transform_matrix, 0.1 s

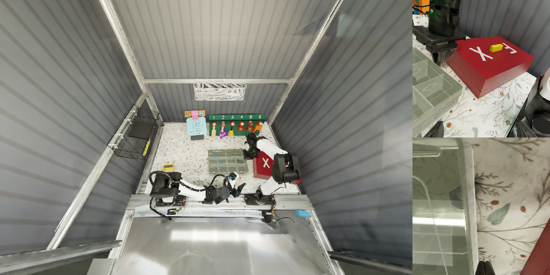R 277 -265 62, 0 6 -100, 0 -100 -6, 0. L 76 -147 164, 55 -82 -18, -77 -58 27, 63. Camera -147 49 897, 61 1 -79, -1 -100 -2
right matrix: 1.000 0.005 0.000 0.277 0.005 -0.998 0.062 -0.265 0.001 -0.062 -0.998 0.062; gripper: 0.000
left matrix: 0.325 -0.772 0.546 0.076 0.003 -0.577 -0.817 -0.147 0.946 0.267 -0.185 0.164; gripper: 0.063

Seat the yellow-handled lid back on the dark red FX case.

right matrix: 1.000 -0.016 -0.014 0.272 -0.015 -0.998 0.067 -0.237 -0.015 -0.067 -0.998 0.058
left matrix: 0.323 -0.773 0.547 0.076 0.005 -0.576 -0.817 -0.147 0.946 0.267 -0.182 0.165; gripper: 0.062
